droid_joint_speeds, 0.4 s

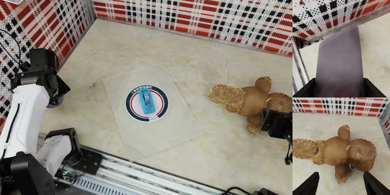R joints -8 38 28 -21 -13 -8, 271 -304 173, 85 10 -52, 12 -99 -1, 75. L joints 28 45 35 -52 -18 -33, 149 440 117, 24 49 -84, 91 -42 2, 74. Camera -125 -3 708, 52 16 -84, 29 -96 0

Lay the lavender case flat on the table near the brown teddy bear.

[0.00, 0.00, 0.00, 0.00, 0.00, 0.00, 0.18, -1.50, 0.66, 0.50, -0.09, -0.18, -0.55, 0.32]
